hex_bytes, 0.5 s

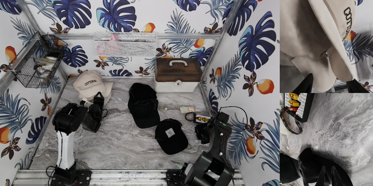R 331 796 335, -12 92 37, 21 38 -90, 12. L -288 797 611, -13 3 99, 27 -96 7, 58. Camera 884, 0 78 63, 100 0 0

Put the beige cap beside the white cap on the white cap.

7F580080F8027E57EDE277FB801802800800800614
